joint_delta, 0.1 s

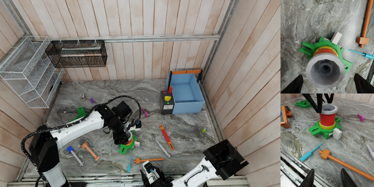R joints 115 66 17 -26 65 74, 73 -104 76, 77 47 -43, 52 -86 0, 47. L joints -48 104 84 -59 8 32, 236 4 116, 1 -23 -97, -99 -15 2, 87. Camera -115 -96 903, 63 1 -78, -2 -100 -3

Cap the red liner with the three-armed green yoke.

R500500500500500500501 L503481504501496504501
